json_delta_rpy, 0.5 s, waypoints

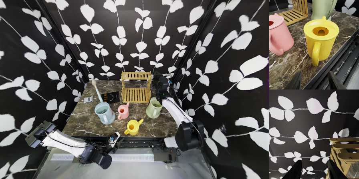R 483 -244 354, 100 1 0, 0 0 -100, 49. L 53 45 100, 65 -63 -43, -70 -72 -1, 48. Camera -55 -58 799, 64 -1 -77, 0 -100 1

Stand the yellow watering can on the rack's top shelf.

{"right": {"grip": 0.55}, "left": {"position": {"x": -5.5, "y": -2.8, "z": -8.9}, "rotation": {"roll": -2.7, "pitch": -2.0, "yaw": 2.5}}}
